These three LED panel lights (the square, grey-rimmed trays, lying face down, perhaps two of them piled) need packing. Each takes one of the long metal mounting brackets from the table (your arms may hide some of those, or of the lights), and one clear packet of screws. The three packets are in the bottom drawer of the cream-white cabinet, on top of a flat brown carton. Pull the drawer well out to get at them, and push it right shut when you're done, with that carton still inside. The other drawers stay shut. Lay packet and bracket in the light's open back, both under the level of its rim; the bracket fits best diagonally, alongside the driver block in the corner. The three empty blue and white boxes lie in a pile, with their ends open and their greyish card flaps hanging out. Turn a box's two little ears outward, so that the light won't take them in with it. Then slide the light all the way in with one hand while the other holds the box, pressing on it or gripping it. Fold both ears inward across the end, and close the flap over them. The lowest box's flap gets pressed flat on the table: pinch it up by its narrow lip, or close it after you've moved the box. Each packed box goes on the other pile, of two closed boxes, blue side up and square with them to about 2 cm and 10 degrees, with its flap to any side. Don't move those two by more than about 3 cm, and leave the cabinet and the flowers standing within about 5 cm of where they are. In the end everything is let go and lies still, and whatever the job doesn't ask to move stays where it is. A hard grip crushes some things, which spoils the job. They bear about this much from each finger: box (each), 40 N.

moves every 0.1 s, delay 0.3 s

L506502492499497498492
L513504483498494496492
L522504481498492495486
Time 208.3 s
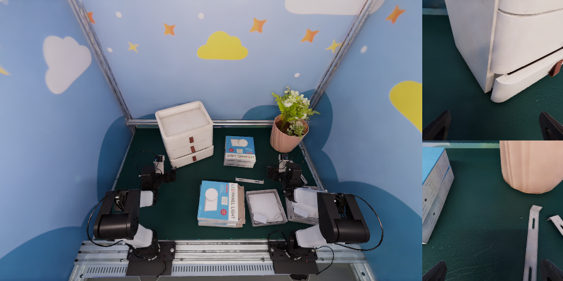C549 R597705382503553585600497498093 L447703381518543588598490485093

L526499485499490494489
L528499496499490493484
L528501503498489492489
L528503510497490492484
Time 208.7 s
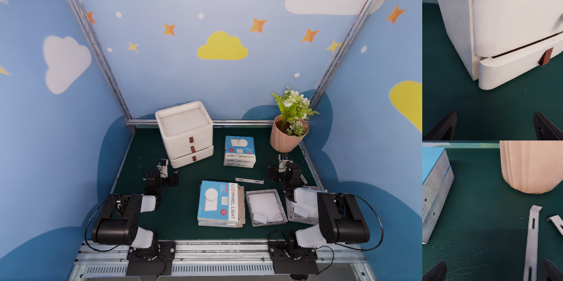C549 R597705382503553585600497498093 L455706375518546587598486487076

L530502517498491492489
L530498524499492493486
L529498526499494494491
L518497521500495496495
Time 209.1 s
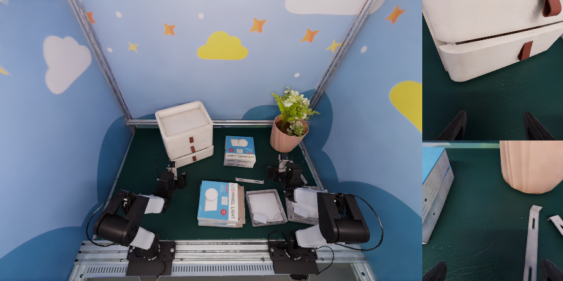C549 R597705382503553585600497498093 L467709375517549585598480492055

L513498521500495496493
L510500521499495497493
L513499523499496497500
L510498516500497498500
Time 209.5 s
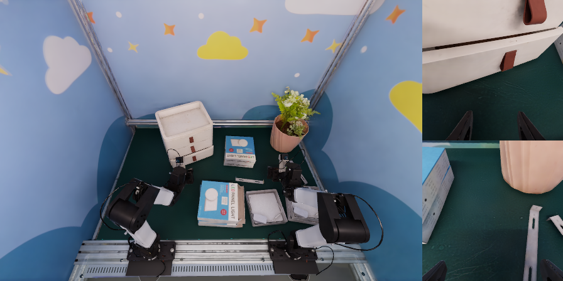C549 R597705382503553585600497498093 L474709381516550585597476496044

L508498513500497498494
L506500512500497499494
L507499514
L507498513
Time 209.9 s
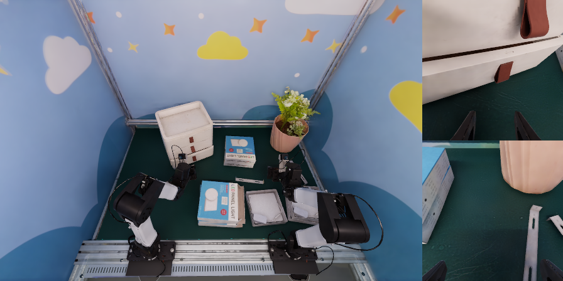C549 R597705382503553585600497498093 L477710386515550585596473498038

L507498512500498499500
L507498512
L507498512
L506499510
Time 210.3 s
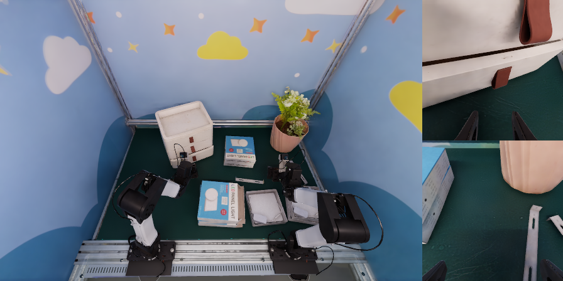C549 R597705382503553585600497498093 L479710389515551585596473500035

L504499507
L503499505
L502498504
L502498504
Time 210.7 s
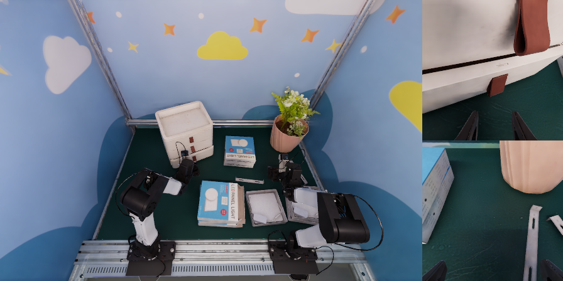C549 R597705382503553585600497498093 L480710391515551585596472500035

L502498504
L502498504
L501498503
hold
hold
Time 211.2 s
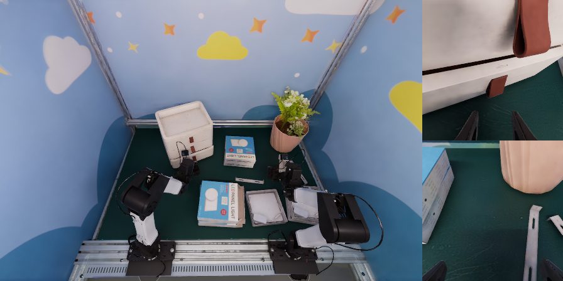C549 R597705382503553585600497498093 L481710392514551585596472501035

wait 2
L498503506501493500500
L497506512502486500500
L497505511502487500500
L497504510502488499500
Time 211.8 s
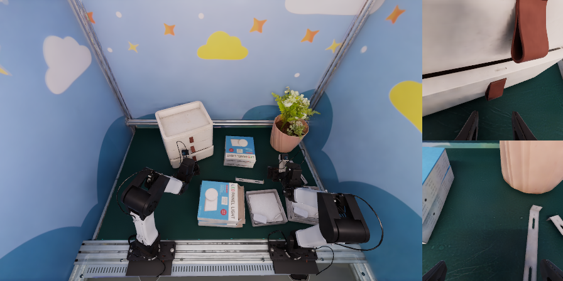C549 R597705382503553585600497498093 L481710393513551585596472502035

L497501509503489499500
L499502510502490499500
L500502508502492499500
L498502507502492500500
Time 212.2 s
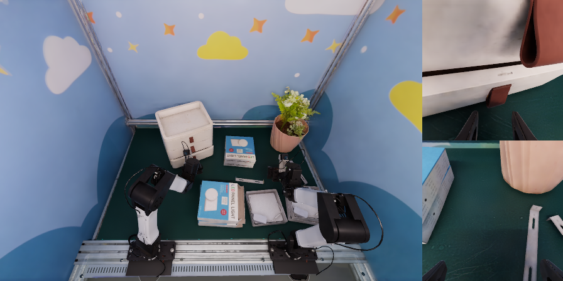C549 R597705382503553585600497498093 L481713396502550587595473513035

L497503507502492500500
L497504507502492500500
L497504506502493500500
L497501504501495500500
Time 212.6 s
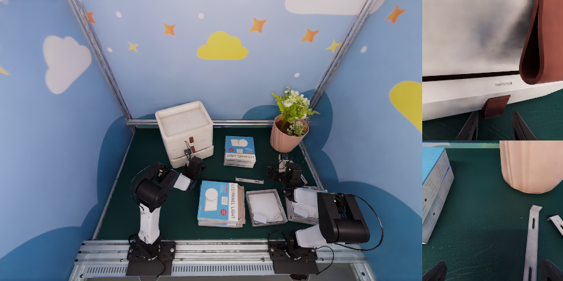C549 R597705382503553585600497498093 L482714399496548588594472520035

L496499503501496500500
L496498502501497500500
L496498502
L496498502
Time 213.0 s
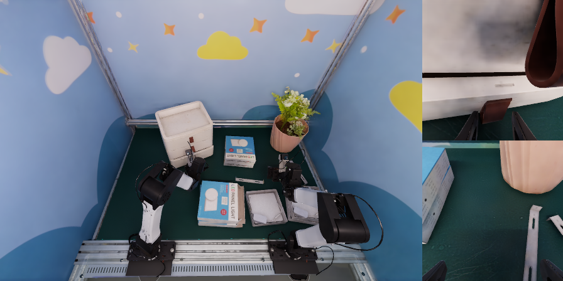C549 R597705382503553585600497498093 L483715400493548588593472523035

L496498502
L496498502
L496498501
L498499501
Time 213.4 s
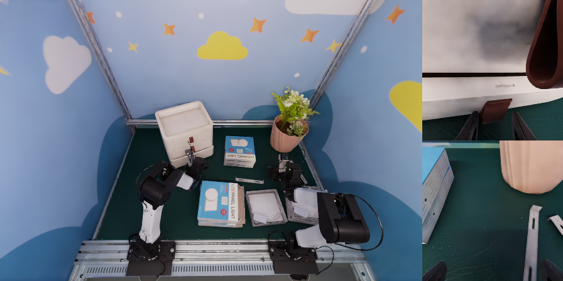C549 R597705382503553585600497498093 L482715400492548588593472524035

hold
hold
hold
L500499500501500500482
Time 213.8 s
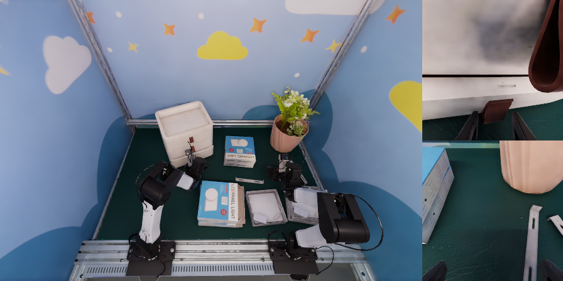C549 R597705382503553585600497498093 L482715400491547588593472524035

L500499500501500500482
L501500500500501500491
L501500500500501499495
L501500500500501499495
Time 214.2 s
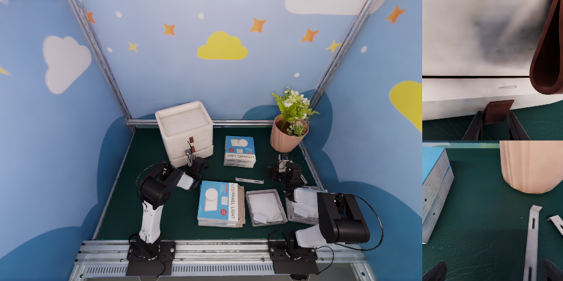C549 R597705382503553585600497498093 L482715400490547588593473525023

L502500500500501499495
L503504492495502499505
L505507485489504499500
L505512478484505499500
L504516471479505499500
L508513466476506498500
L510510463474507496500
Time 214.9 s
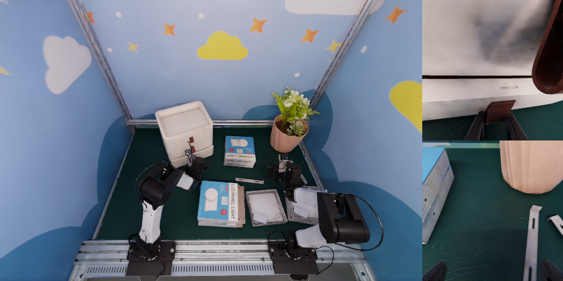C549 R597705382503553585600497498093 L482715399491549587593473525023

L508510467478505496500
L510506468479505495500
L512501469481504493500
L512501470483504493500
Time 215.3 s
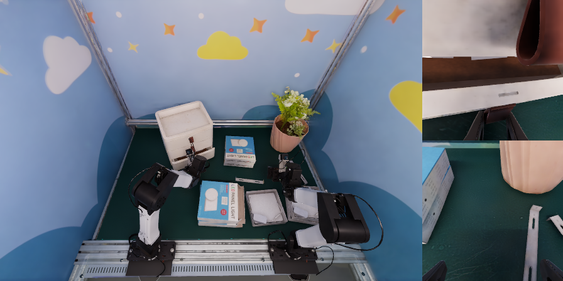C549 R597705382503553585600497498093 L484715394497562578594475523024

L511501472486503494500
L509501476489502494500
L508500478490501495500
L508500478490501495500
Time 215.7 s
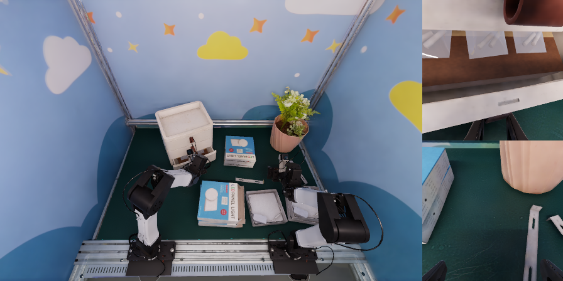C549 R597705382503553585600497498093 L487715389501571571594475523023

L508500479491501495500
L506500482492501495500
L505500485493501496500
L505500487494501496500
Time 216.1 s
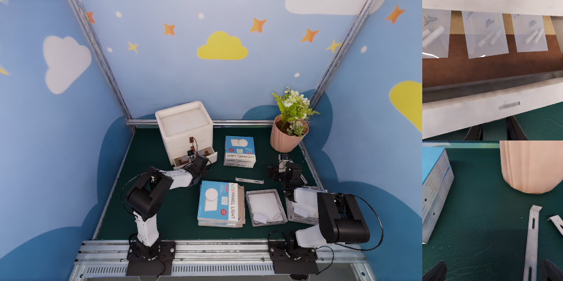C549 R597705382503553585600497498093 L488715386502573568594475523023

L505500487494501496500
L504500487494501496500
L504500489495500496500
L502500492496500497500
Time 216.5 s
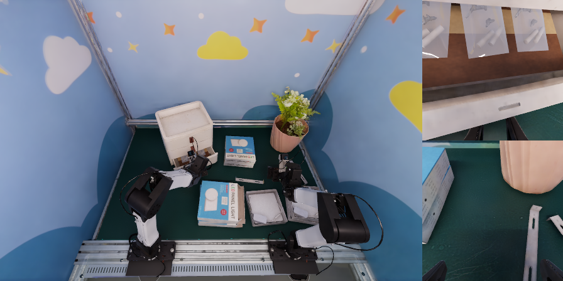C549 R597705382503553585600497498093 L488715385503574567594475523023

L501500496498499498500
hold
hold
hold
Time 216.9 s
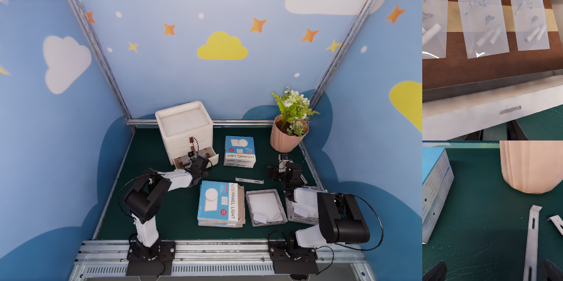C549 R597705382503553585600497498093 L490715382506577564594474523023

L498500501
L498500501
L498500501
hold
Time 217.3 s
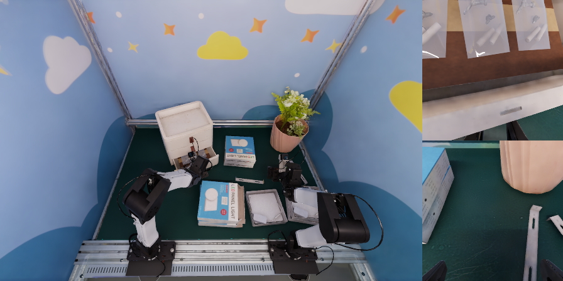C549 R597705382503553585600497498093 L490715382506577563593473524024

hold
L499500501500499500514
L499500501500499500512
L499500501501501502507
L499499501501503504500
L499499502501503504500
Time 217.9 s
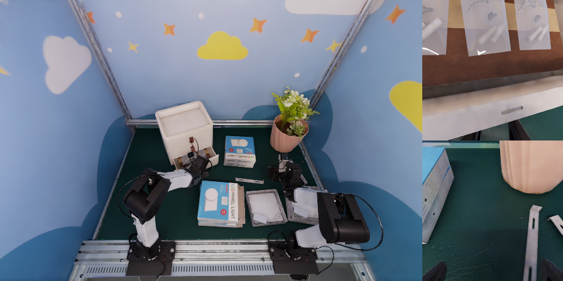C549 R597705382503553585600497498093 L490715382507578563591470527035

L498499502501503504500
L496489493499502507500
L494480484496501509500
L488466486497497513500
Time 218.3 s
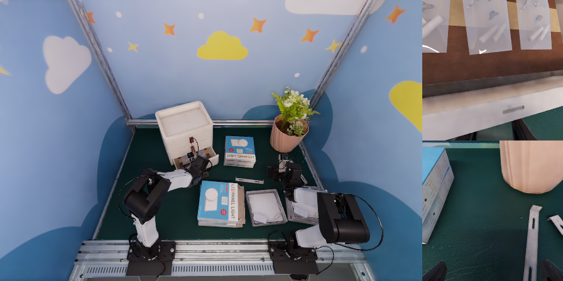C549 R597705382503553585600497498093 L490715382507578562592471526035

L486457492499495517500
L485465501500494516500
L484476506500494514500
L475492511499494514500
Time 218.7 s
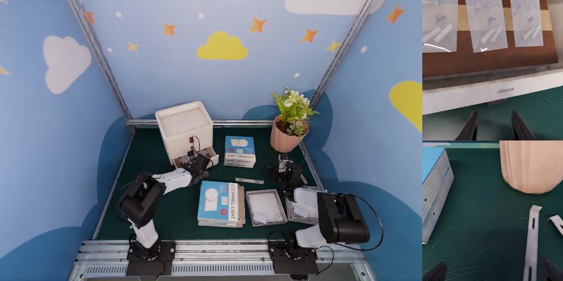C549 R597705382503553585600497498093 L489703380500578562594480526035

L469500517499494515500
L465508521498494516500
L463512523497494516500
L472516517498496512500
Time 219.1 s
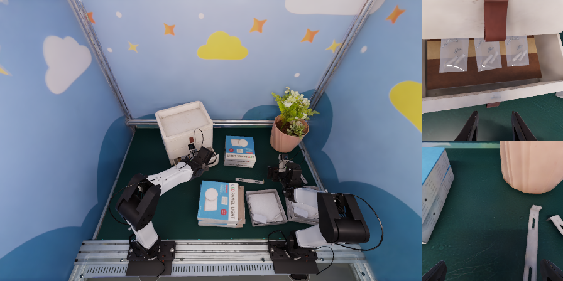C549 R597705382503553585600497498093 L486697383491577564595487529035

L482518513499497509500
L490520509499499506500
L493522507499499504500
L494519504499499503500
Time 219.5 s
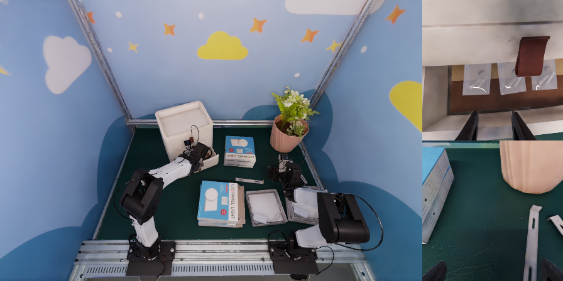C549 R597705382503553585600497498093 L477700389480576561594498534035

L494516501499498503500
L496515493495498502500
L498515486492498502500
L501515479489499501500
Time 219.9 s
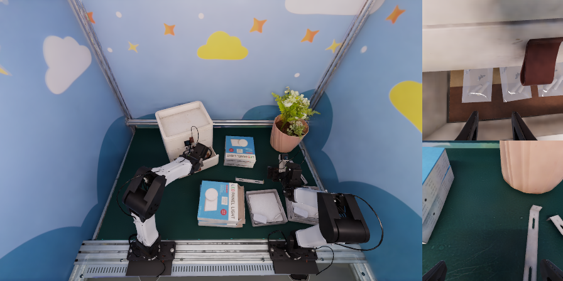C549 R597705382503553585600497498093 L477702390479576562594499533035

L504513475488498499500
L506510481491499499500
L508510478490500498500
L510509477490501497500
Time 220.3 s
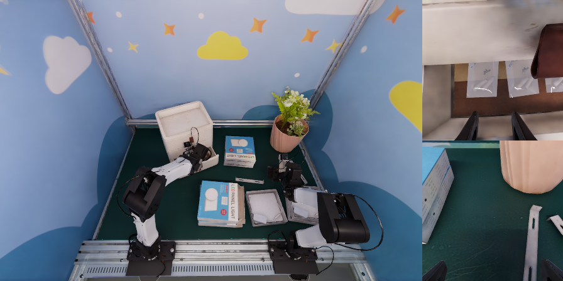C549 R597705382503553585600497498093 L476703387477578558594501535035

L511509476489501497500
L510509477489501497500
L509508478490501498500
L509508479490501498500
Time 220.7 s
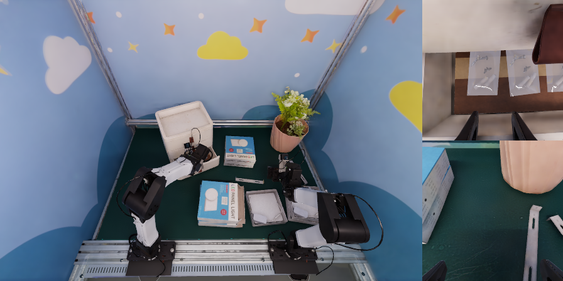C549 R597705382503553585600497498093 L478704384478581555593501536035

L509508479490501498500
L508508479490501498500
L507508482492501498500
L506508484493501498500
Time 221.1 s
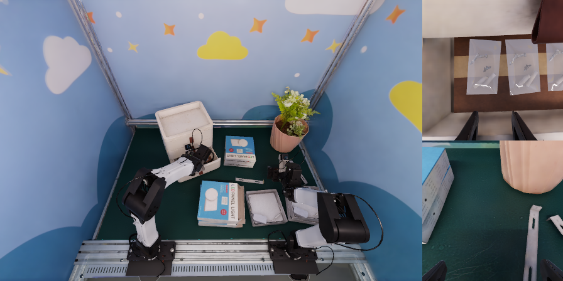C549 R597705382503553585600497498093 L479704381479584551593501536035

L505507487494501499500
L504507488494501499500
L504507489494501499500
L504507489494501499500
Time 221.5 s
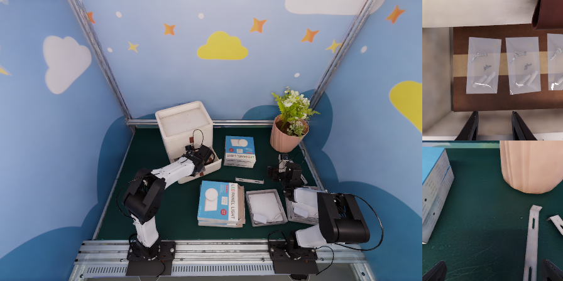C549 R597705382503553585600497498093 L480704379480585549593501536035

L504506490495501499500
L503506492496501500500
L501505494497501500500
L500504497
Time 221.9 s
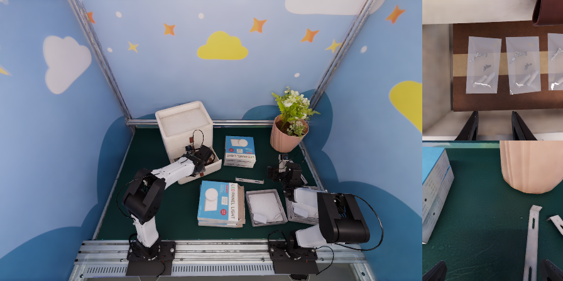C549 R597705382503553585600497498093 L481704378481586548593501536035

L499504498
L498504499
L498503499
L498503499
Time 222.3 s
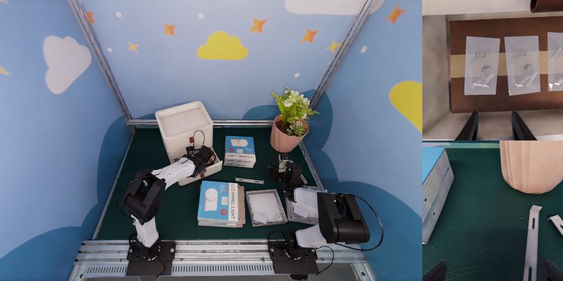C549 R597705382503553585600497498093 L481705377482587546594501535035

L498503499
L498503499
L498503499
L498503499
L498503499
L498503499
L498503500
L498501500
L499500501
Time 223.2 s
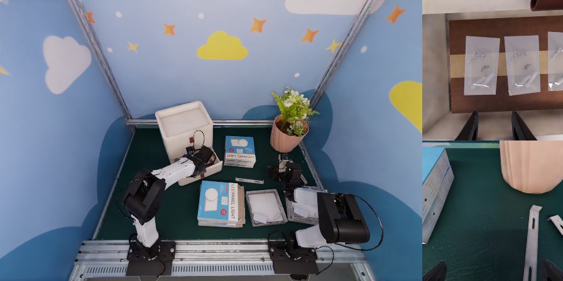C549 R597705382503553585600497498093 L481705377482587546594501535035

hold
hold
hold
R490498498496499499500 L497488501499500502500
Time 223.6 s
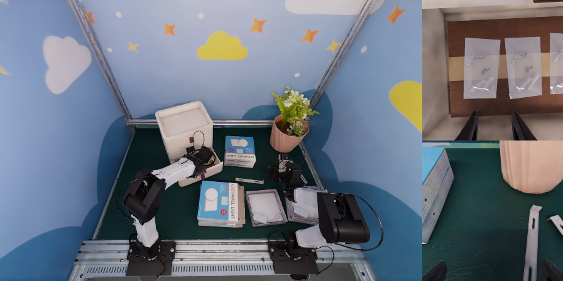C549 R597706382503553585600497498093 L482705376483587545594501535035

R479495495491498499500 L495475500
R470485498491497499495 L496467499500501501500
R467473503494498499495 L498461500503503498500
R469472504495499499495 L497459493506506494509
R469477502494500499500 L496455487508510492509
R468481501493500499495 L493459479509512490513
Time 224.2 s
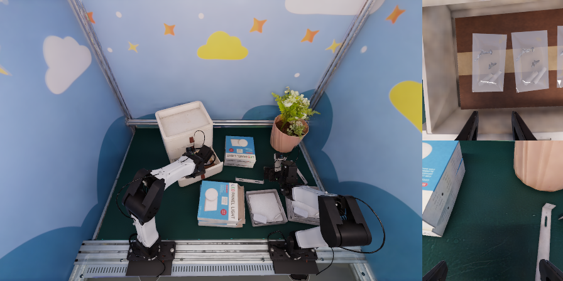C549 R588702383499558582600496504089 L480703373480590539594507533035

R467481501494500500500 L492467475508514490509
R466483502494500500495 L492476474508514490513
R466488503493500499500 L494478476509515489509
R465494504492500499495 L496479477510515488512
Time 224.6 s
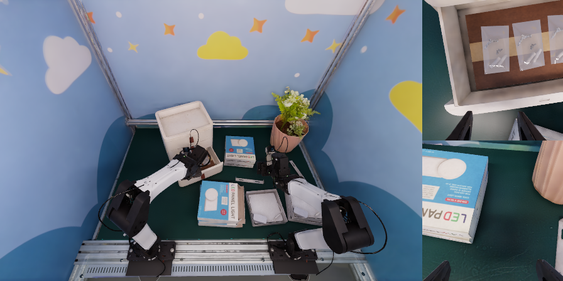C549 R576694385496561579600496509084 L477695364490590542597500522051

R464497503492500498500 L497479478511516487508
R464498503493499499495 L497480478511516487513
R463499504494499499500 L497481478511515488509
R463499505494499499495 L496482478511514488513
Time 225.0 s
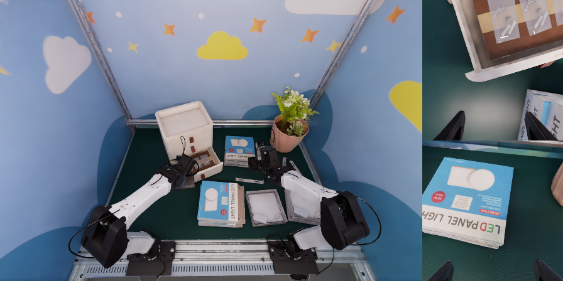C549 R563690387492565576599496513078 L472694351504590543599492508067

R462499505494499499500 L494483477511514489509
R462500504494499499495 L492485475510514490513
R462501503494499498500 L492485473509515490509
R463504502493499497495 L498486483508512493505
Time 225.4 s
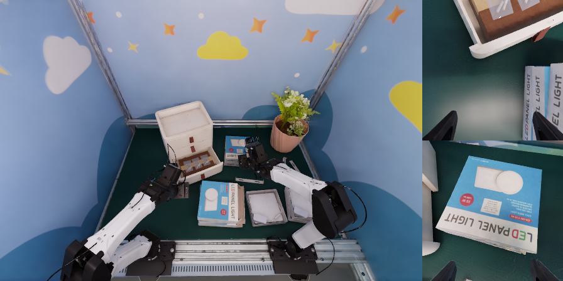C549 R547689389488569571598497519072 L467692339520587546598481494086

R464506501492499497500 L504488493507509495500
R464507501492499497495 L507488502506506497500
R464508501492499497500 L506489506506503497500
R463511501493498497495 L505487508507502497500
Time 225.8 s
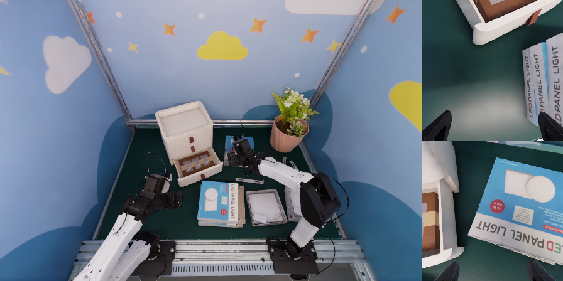C549 R535689391486573567597498523067 L464691332528584546596476486091

R464513501493498498500 L504486510508501497500
R464516501493498498495 L504487510507501498500
R463517501493498498500 L503488509507500498500
R475513499494499499500 L502490507505500498500
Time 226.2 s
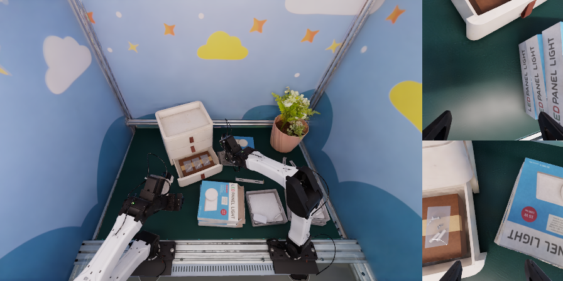C549 R522692393484576562596498527061 L465692331530584545595475483091

R477514497494498499500 L501491506504499499500
R480514496495499499500 L501494504
R477513499495498499500 L501495502
R482512496496498499500 L499497502
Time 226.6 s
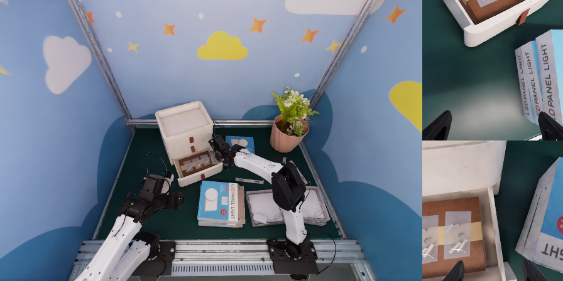C549 R512696394483579558595499530059 L466689333532581548595474481091

R485511496496499499494
R487509496496499499494
R485508498497499499500
R486509496496499499500
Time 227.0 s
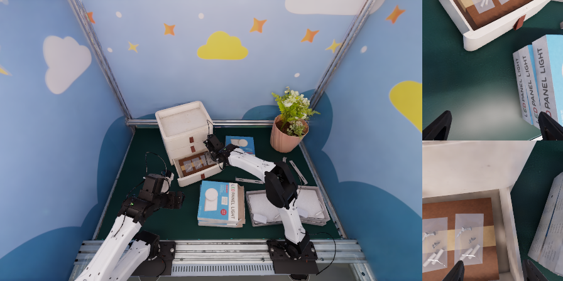C549 R507699395482581556595499531055 L466688333532581550595474481091

R488510495496499499500
R489509495496499499500
R490509496497499499500
R489509496497499499500
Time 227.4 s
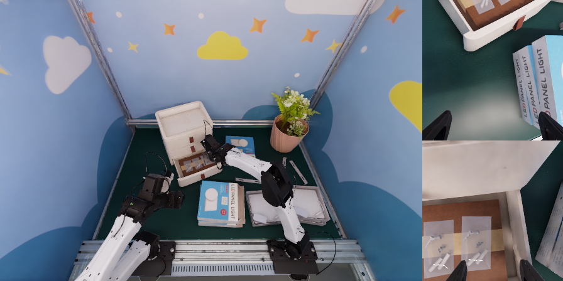C549 R504700395482582555595500532053 L466688334532581550595474481091

R492508495497499499500
R494506495
R496505495
R496504496
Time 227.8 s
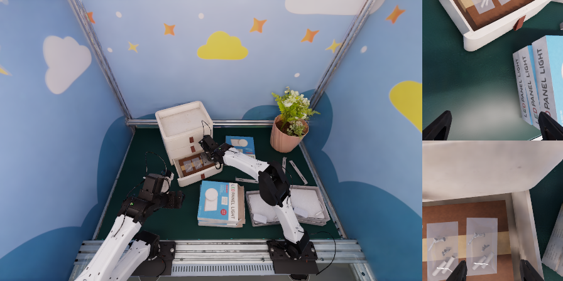C549 R502701395481582554594500533053 L466688334532581550595474481091

R496504496
R496504496
R497504496
R498503497
